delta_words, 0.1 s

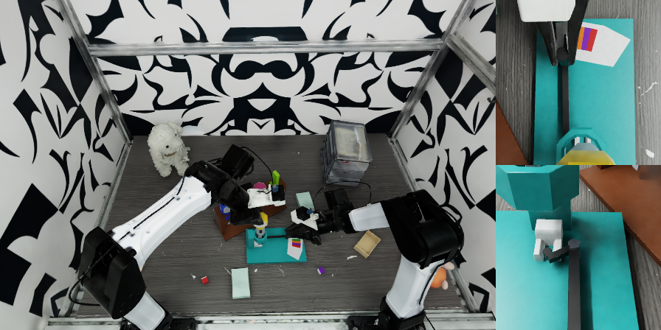R 133 841 399, -90 42 -5, -5 0 100, 15. L 29 685 374, 53 85 4, 3 2 -100, 32. Camera 889, 0 78 63, 100 0 0

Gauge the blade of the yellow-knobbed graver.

R right 0 tipaway 0 open 1 L left 2 down 4 away 3 tipaway 1 tipright 1 close 32
